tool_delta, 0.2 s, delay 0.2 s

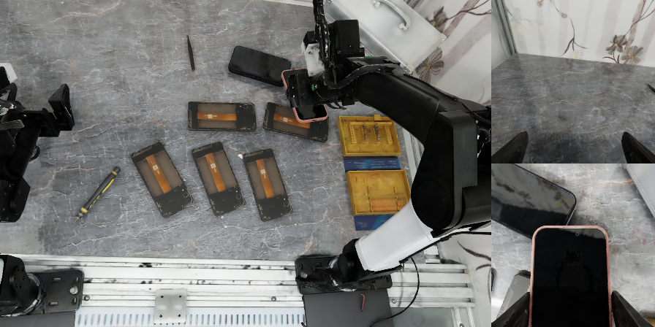R 241 645 426, -7 91 41, 98 -3 22, 74. L -308 609 355, 1 23 97, 99 -10 2, 94. Camera 707, 14 93 35, 99 -15 0

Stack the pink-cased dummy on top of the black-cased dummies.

R564469501525514458459 L500500500500500500500
